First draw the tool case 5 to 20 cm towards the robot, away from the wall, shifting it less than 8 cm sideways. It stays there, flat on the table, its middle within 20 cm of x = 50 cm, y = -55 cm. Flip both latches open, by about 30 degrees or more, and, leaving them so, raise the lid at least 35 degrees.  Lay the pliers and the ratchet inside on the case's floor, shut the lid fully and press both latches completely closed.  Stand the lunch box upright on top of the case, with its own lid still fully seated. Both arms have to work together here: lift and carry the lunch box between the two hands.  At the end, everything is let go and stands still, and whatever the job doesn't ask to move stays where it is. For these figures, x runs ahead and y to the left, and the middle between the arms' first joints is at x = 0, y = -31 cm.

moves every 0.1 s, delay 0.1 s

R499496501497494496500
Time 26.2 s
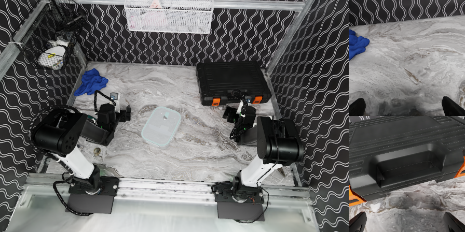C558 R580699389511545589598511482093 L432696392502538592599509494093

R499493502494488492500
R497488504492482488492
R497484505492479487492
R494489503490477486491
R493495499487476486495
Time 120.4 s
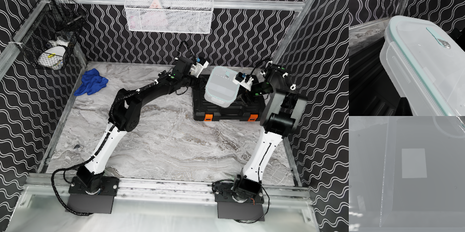C558 R576688401435571528537498593080 L544680416584544531550461423000

R489499495499498508500 L514523486498504501500
R495496495498499506500 L506520494499500502500
R501497494498501504500 L498520502500497503500
R508497491497501504500 L490519506500496503500
R516497488496501503500 L482516511500496503500
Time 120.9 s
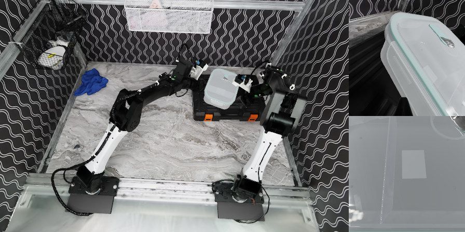C558 R576690401435571528537497593080 L543684415582547531552460424000

R520493486496501504500 L478507513501497501500
R521489485496501504500 L477496514502498500500
R519477484495501504500 L476478512503499500518
R516466483495500505500 L478461510504500499518
R513452483494503505500 L481441506504501499536
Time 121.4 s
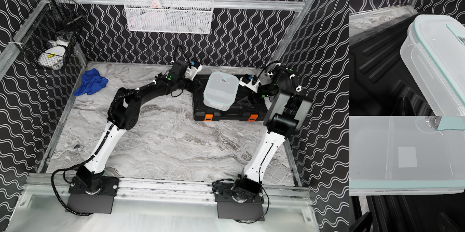C558 R585685400436571530537494593080 L535688420580550533556460427018

R512444480493506506500 L484424504504501499522
R505460480491506506500 L489435502504501499512
R499475481491504507500 L492455499503501500500
R495488482491503507500 L493482495
R495490485493503506500 L494498496
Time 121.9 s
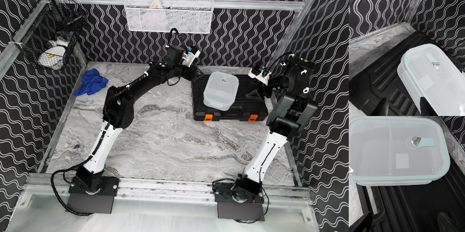C558 R588673398437571531540495591080 L533669422581547535554461425040

R497490488495503505500 L495500497
R497490488495503505500 L496497499
R497490489496502505500 L497496500
R497490491497502504500 L497495500
R497491495 L498494501
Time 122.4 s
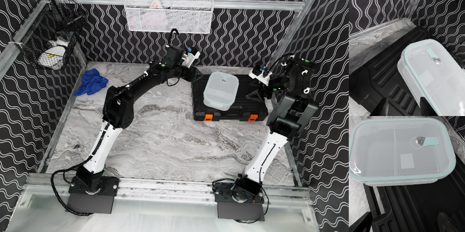C558 R588672395435570529542501591080 L532671421580549533555461426040

R498494498 L499493500
R499498500 L499494500
L500496500
hold
L500502500
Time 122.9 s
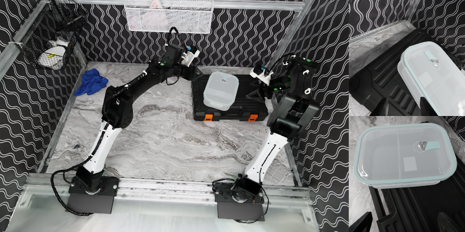C558 R587671394434569529543502590080 L531668421581548534554462425040

L500503500
L500503500
L500502500
hold
hold
hold
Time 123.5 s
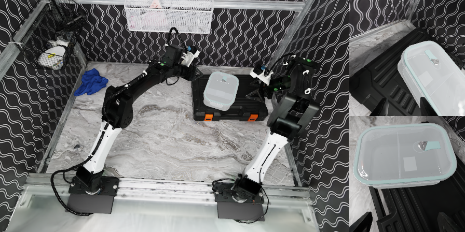C558 R587671394434569529543502590080 L531669421581549534554462425040

hold
hold
hold
hold
hold
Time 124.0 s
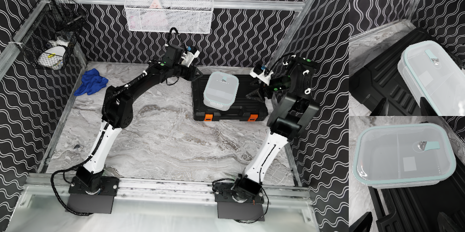C558 R587670395434569530543502590080 L531669421580549534555462425040

hold
hold
hold
hold
hold
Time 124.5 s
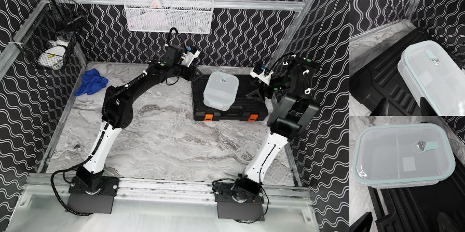C558 R588670395434569530543501590080 L531669421581549534555462425040

done
